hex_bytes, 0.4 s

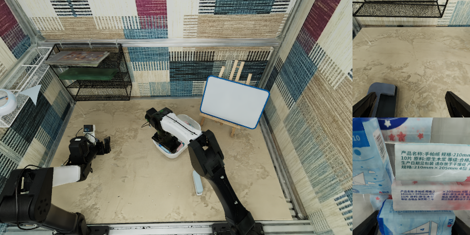R -48 842 482, 7 100 4, 77 -3 -64, 86. L -382 794 498, -2 45 89, 100 1 1, 93. Camera 886, 0 78 62, 100 1 0

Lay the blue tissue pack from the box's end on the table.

80280280680080080015D800800800800800800018
